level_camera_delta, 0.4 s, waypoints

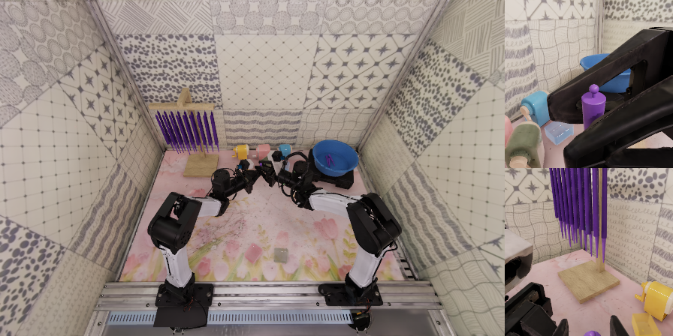R 31 644 541, -84 2 54, 54 1 84, 28. L 31 689 538, 83 2 55, 55 -2 -83, 4. Camera 881, 0 77 63, 100 0 0

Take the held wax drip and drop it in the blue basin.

R499501501500500500472 L500500500500500500496
